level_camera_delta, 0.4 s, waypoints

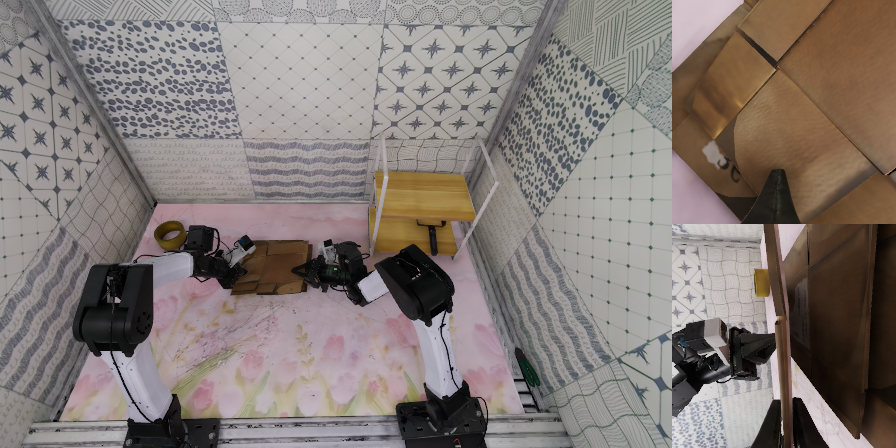R -94 819 512, -93 27 24, 27 96 -5, 7. L -259 855 532, 45 80 40, 65 1 -76, 0. Camera 888, 2 76 65, 100 -2 0

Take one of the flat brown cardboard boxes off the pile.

R497503501499500501493 L491467503499500500500
